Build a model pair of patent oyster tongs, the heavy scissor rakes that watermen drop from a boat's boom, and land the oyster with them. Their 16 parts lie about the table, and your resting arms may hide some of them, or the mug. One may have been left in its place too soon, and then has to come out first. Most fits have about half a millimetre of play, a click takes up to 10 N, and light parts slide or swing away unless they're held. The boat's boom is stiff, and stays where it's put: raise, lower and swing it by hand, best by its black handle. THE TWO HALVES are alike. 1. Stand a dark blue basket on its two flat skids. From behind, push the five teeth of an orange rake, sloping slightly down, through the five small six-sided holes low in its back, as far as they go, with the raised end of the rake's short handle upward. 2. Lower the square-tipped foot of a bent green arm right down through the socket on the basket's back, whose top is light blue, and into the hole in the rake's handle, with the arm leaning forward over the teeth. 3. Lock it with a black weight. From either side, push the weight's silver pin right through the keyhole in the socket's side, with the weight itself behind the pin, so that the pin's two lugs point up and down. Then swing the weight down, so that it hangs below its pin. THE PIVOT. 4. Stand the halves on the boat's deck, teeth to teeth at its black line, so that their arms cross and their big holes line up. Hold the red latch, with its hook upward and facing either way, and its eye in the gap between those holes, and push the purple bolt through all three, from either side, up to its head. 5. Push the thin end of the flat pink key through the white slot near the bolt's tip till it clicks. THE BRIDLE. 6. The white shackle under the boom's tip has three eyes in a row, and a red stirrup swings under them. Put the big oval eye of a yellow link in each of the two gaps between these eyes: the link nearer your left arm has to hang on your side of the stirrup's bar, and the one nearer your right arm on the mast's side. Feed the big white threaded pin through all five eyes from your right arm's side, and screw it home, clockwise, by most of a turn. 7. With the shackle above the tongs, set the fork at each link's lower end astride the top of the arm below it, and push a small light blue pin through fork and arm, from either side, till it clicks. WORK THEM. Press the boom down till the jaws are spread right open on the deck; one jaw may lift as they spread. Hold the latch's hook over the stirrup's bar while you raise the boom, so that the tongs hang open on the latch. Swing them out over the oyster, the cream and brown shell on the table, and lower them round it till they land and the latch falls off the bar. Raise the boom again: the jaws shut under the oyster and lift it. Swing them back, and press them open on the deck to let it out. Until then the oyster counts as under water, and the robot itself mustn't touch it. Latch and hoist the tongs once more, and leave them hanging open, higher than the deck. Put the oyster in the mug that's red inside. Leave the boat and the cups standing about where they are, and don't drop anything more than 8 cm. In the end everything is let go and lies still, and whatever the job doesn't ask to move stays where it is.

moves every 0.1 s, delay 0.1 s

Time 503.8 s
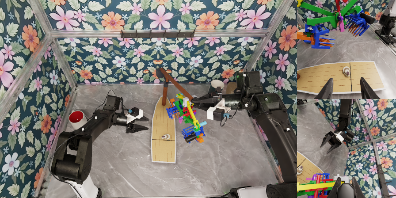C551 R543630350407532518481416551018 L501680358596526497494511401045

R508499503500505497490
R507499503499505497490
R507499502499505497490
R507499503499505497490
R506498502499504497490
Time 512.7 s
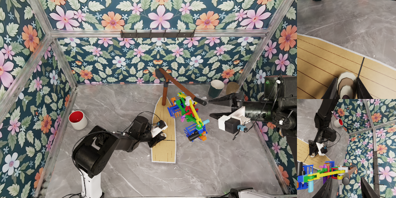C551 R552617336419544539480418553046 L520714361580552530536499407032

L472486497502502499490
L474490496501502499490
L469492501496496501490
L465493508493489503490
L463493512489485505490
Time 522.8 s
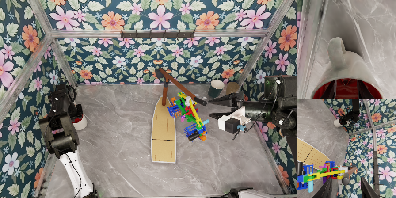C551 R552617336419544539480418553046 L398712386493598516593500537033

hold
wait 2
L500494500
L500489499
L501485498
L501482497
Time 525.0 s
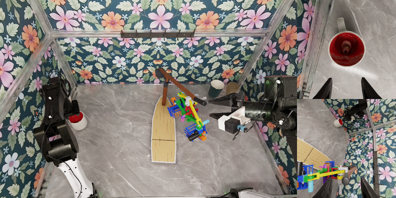C551 R552617336419544539480418553046 L402692376493599515593500537049

L506486485
L505485488
L505486488
L505488487
L505489488
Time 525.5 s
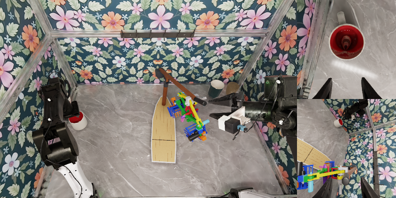C551 R552617336419544539480418553046 L403689373493599515593500537049

L504490490
L503491492
L503493493
L502493493
L502492494
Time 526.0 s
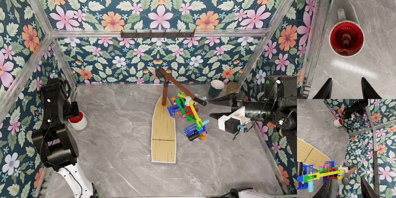C551 R552617336419544539480418553046 L404689372493599515593500537049

L502492494
L502493496
L502496498
hold
L501502500
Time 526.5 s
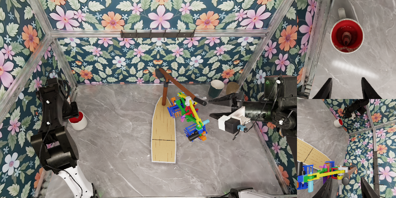C551 R552617336419544539480418553046 L404686370493598517593501536049

hold
hold
hold
hold
hold
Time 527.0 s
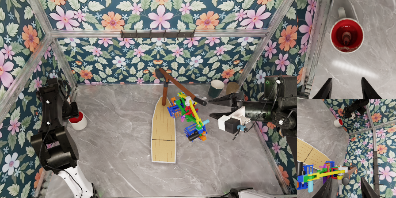C551 R552617336419544539480418553046 L404686370493598516593501536049

hold
hold
hold
hold
hold
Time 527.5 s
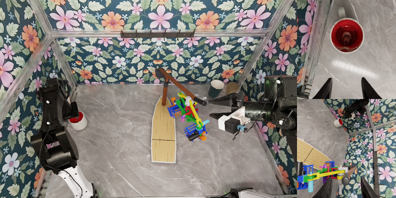C551 R552617336419544539480418553046 L404686370493598516593501536049

hold
hold
hold
hold
hold
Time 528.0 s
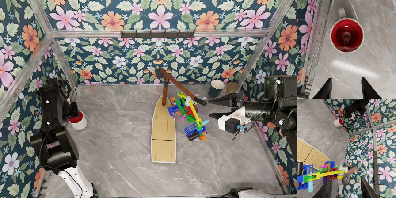C551 R552617336419544539480418553046 L404686370493598516593501536049

done
